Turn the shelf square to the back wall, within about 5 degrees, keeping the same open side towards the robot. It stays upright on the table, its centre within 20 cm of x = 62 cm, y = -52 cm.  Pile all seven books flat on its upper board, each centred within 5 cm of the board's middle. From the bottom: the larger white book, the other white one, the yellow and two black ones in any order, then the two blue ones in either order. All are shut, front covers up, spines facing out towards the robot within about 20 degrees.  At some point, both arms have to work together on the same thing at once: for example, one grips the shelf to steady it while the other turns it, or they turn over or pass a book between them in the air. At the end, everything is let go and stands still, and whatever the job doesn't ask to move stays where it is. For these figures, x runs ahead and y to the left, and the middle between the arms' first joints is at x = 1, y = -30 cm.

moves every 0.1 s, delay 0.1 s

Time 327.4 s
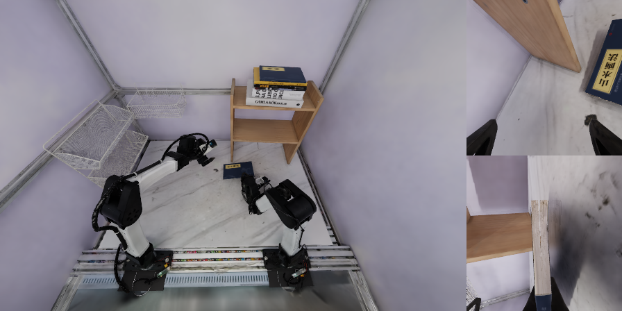C551 R518682366488534593511594467006 L466657387549554569551547428091

R522461458504502496495 L499500476503471467500
R519467459499500495495 L495497470504474465500
R517473464495498493495 L492496467504477464500
R509463487493498495495 L490499463503480464500
R502454505491498496495 L488501461503483464500
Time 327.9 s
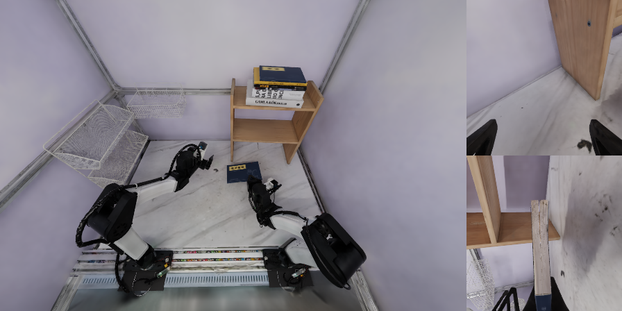C551 R525663350487531594515595471006 L459652380529522593591522466091

R501432517493498498495 L489513457500488470500
R505413519496499501495 L492523456497493476500
R513404505499499503495 L502538461491500490500
R516402493501498504495 L511548468486506501500
R517403487502496505495 L517549476484510508500
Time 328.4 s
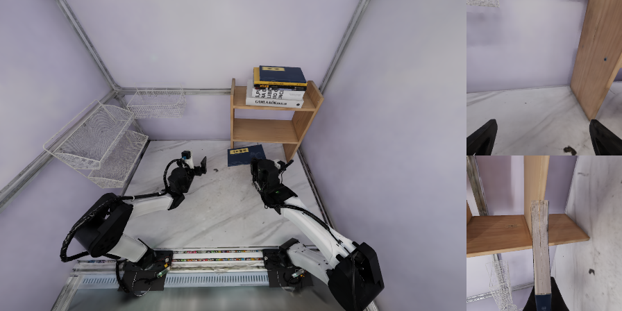C551 R526631357486532594514594470006 L452650369517506598598497483091

R518402488503494505495 L519550479483512510500
R521403498503493506495 L519546481483511510500
R524406507503493506495 L519546482483511510500
R532411513503495505495 L519546482483511510500
R538414512503497504495 L519547482484511510500
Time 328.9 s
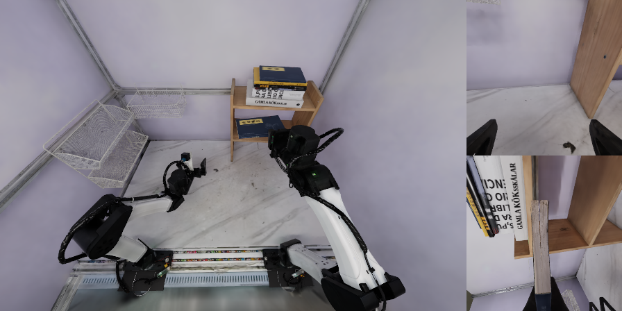C551 R538587358483522596506597478006 L452651368517506598598496483091

R544412506511503502495 L519546482484511509500
R546408502520509502495 L519546482484511509500
R527440498516506501495 L516543485485510509500
R512467500510503500495 L510535489487507508500
R501488502505499500495 L505527493490504506500
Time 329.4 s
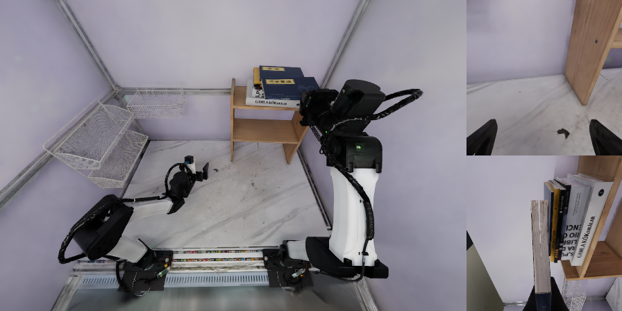C551 R557556361493507599502600493006 L455656365523513596597499477091

R499492504503499500495 L502520496492502505500
R498490502504499501495 L500514497494501503500
R498488501505499501495 L499509499496500502500
R500487499506499501495 L498504500
R500487499506499501495
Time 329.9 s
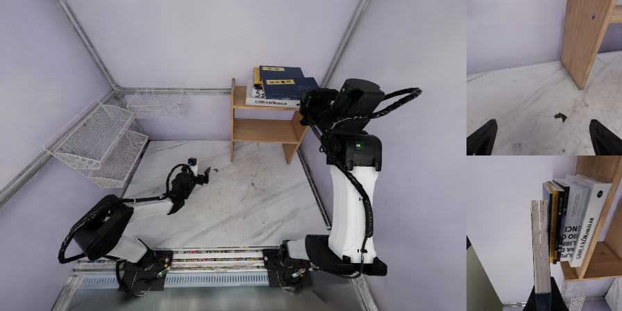C551 R557557362493508599502600492006 L457662363526522594596501473091

R499488499505500501495 L498498501
R500492499503500501495 L499497501
R500495499 L499497501
R501497499 L499497501
L499497501
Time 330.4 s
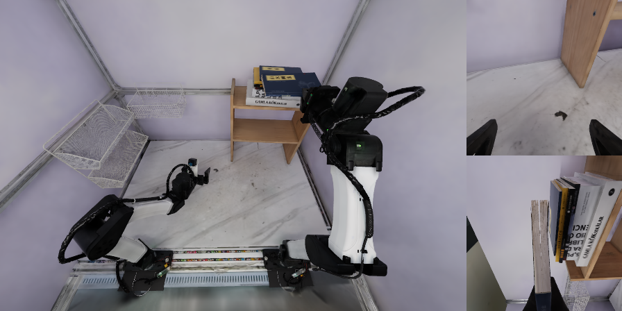C551 R556553361491504600502600496006 L457663363526523594596502473091

L499497501
L499497501
L499497501
L499498501
L499498501
L499498501
R500502501
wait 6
R504488509507503500495 L502494508504492499500
R507475519514505500495 L503489515508483498500
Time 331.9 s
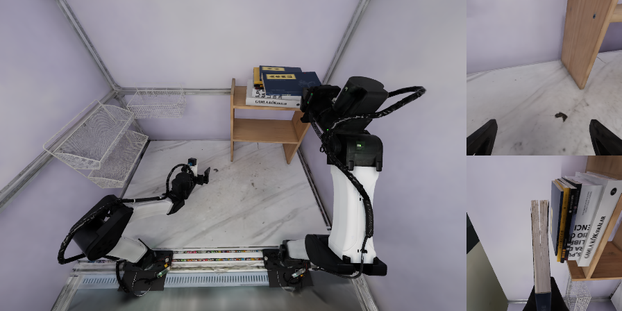C551 R556553362492503600501600497006 L456662363525522594596502474091

R507477539516506501495 L523492524509481499500
R505484553514505501495 L542500529508481500500
R501501559507502501495 L556508530506484502500
R499513557500500500495 L561513528505487504500
R499514542498500500495 L564515528503492504500
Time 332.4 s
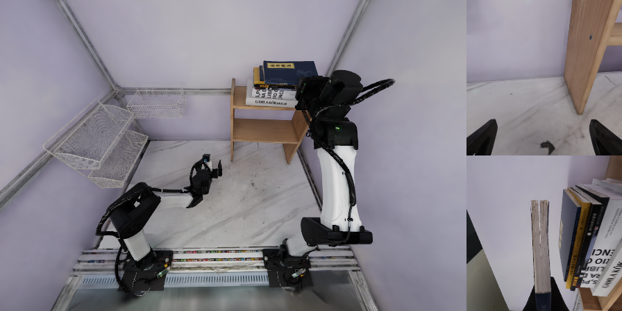C551 R558553380496496600501600505006 L473659372510511599599502490091

R499510529497499500495 L567518529502496505500
R499504512499499500495 L555519535499501506500
R499500503501500500495 L542523540497504507500
R499504499 L521520538497503506500
R499508499499500500495 L508516535498501504500
